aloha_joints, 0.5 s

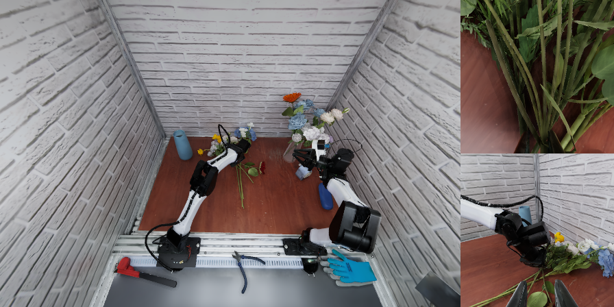R joints -19 79 49 32 -83 3, 349 -251 305, 46 89 -1, 89 -46 -2, 20. L joints -34 141 121 -48 -18 -67, 497 33 36, 46 7 -88, 55 -81 23, 14. Camera -131 64 894, 63 0 -78, 1 -100 1
[-0.589, 2.461, 2.106, -0.834, -0.322, -1.172, 0.15, -0.338, 1.374, 0.850, 0.562, -1.441, 0.044, 0.22]

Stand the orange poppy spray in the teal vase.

[-0.587, 2.463, 2.113, -0.827, -0.321, -1.163, 0.15, -0.338, 1.374, 0.850, 0.562, -1.441, 0.044, 0.22]
